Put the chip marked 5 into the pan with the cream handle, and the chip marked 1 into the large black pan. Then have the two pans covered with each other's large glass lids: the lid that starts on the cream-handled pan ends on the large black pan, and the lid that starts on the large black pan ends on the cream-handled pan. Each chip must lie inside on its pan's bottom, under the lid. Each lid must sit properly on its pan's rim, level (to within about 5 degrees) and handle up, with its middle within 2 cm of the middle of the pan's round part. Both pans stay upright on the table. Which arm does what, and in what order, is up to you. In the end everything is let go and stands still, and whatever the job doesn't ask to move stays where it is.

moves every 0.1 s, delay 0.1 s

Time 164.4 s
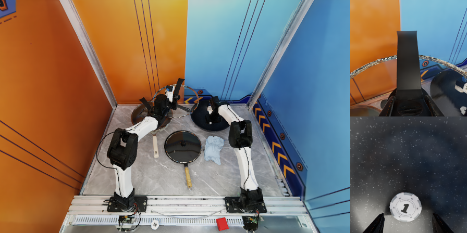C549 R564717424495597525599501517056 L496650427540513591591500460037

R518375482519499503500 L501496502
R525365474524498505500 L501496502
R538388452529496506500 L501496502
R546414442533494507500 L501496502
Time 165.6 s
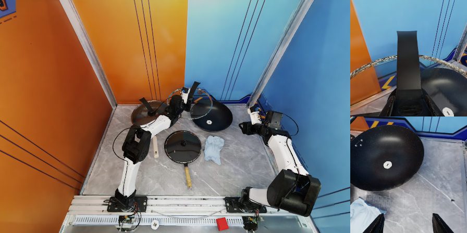C549 R599667381482564575598504520056 L523657428553517583585500447037

R491478499510493499500 L573511502498511501490
R492480499509494499500 L571515502497511502490
R493481498508495499500 L559522501498507502490
R494481498508496499500 L547527499498505502490
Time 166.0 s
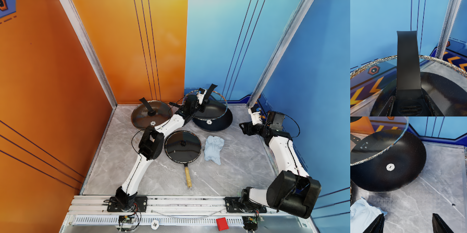C549 R598666381479562576597504524056 L546661429562517576578500437037

R496483498506497499500 L532526497497502502490
R498489499504498499500 L523521498
R499496500 L514509499
L509497500
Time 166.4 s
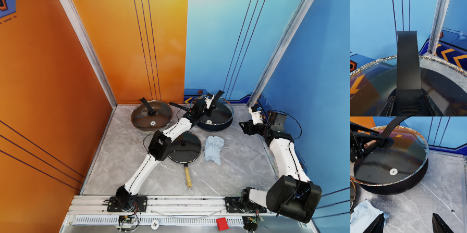C549 R597661380477557579596501528056 L560674429566523571573500432037

L504486500503498498490
L501480501504498497490
L500478501504498496490
L501478501504498496490
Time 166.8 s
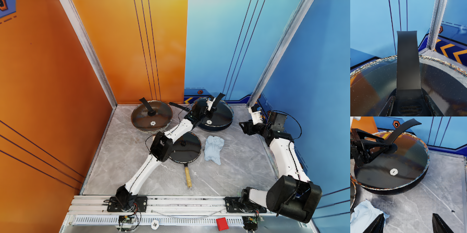C549 R596661380476556579596501528056 L562677428566525571573500432037

L501478501504498496490
L501478501504498496490
L500481501504498497490
L500488501502499498490
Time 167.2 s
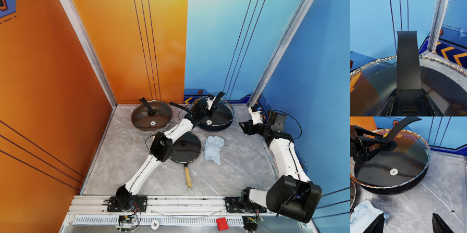C549 R596661380476556579596501528056 L562674429566523572574500433037

L500494500
L500495500
L501497500
L501497500
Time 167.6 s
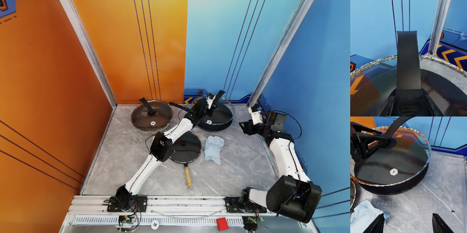C549 R596661380476556579596501528056 L561672429565522573575500433037

L501497500
hold
L501502500
L501504500
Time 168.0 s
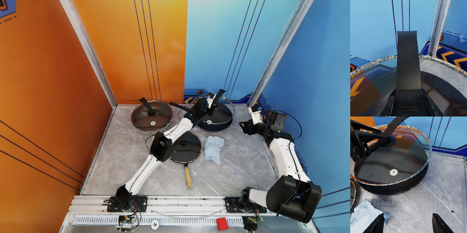C549 R596661380476556579596501528056 L561671429565520573575500433037

L500504500
L500504500
L501504500
L501513499
L501521498501501499490
L501533498
L500535496500502499490
L501518496503502497490
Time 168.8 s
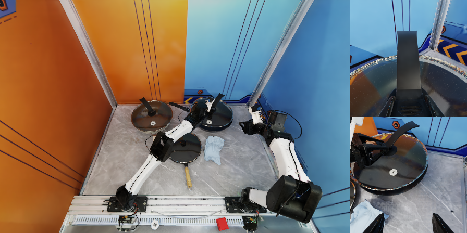C549 R597661380477556579596501528056 L561683429564524572575500433037

L502502498505502494490
L502504497503502496490
L501509497502501497490
L501510497
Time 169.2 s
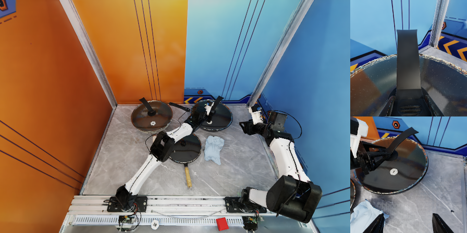C549 R597661380477557579596501528056 L561686429565521573574500433037

L500512498
L500512498
L500512498
L500512498
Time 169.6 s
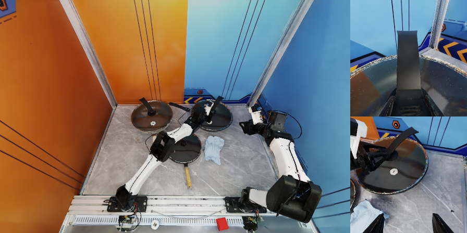C549 R597661380477557579596501528056 L561686429566519573574500433037

L500512498
L500511498499501500530
L500511498498501501530
L500511498497501502526
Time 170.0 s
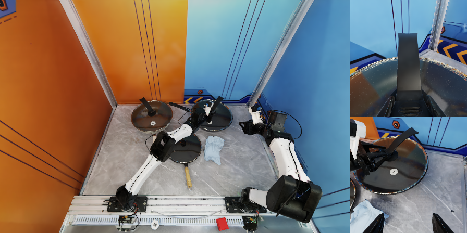C549 R597661380477557579596501528056 L562684429567512574574500433052

L499531497491501508500
L498542497488500511500
L498543498488500512500
L498543498488500512500
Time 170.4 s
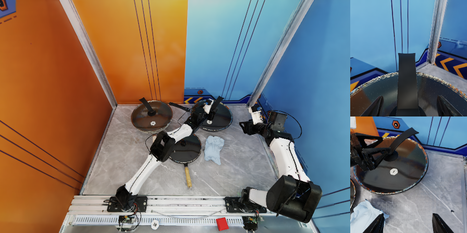C549 R597661380477557579596501528056 L562678429567504574574499433065

L495540496488500511500
L493535493489500511500
L488525487490500510500
L484508483493500508500
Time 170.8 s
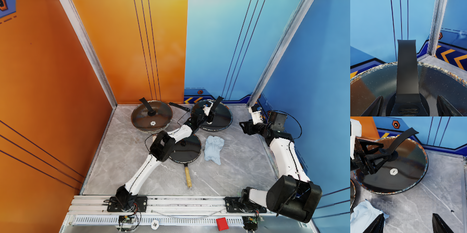C549 R597661380477557579596501528056 L561685428567512573574499432065

L476490475494500506500
L471478470496500504500
L470475468497500503500
L471477469497500503500
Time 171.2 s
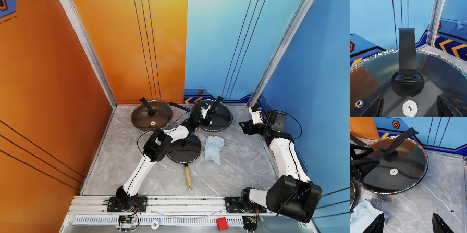C549 R597661380477557579596501528056 L553683419566520572574499432065

L478488476497500504500
L482500481496500505500
L490510490495500505500
L494518494495500506500
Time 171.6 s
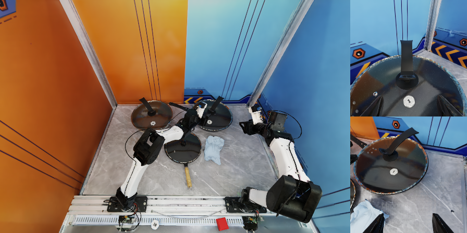C549 R597661380477557579596501528056 L546672411567518572574499432065

L497519498495500506500
L498519498495500506500
L498518498495500505500
L498518499495500505500
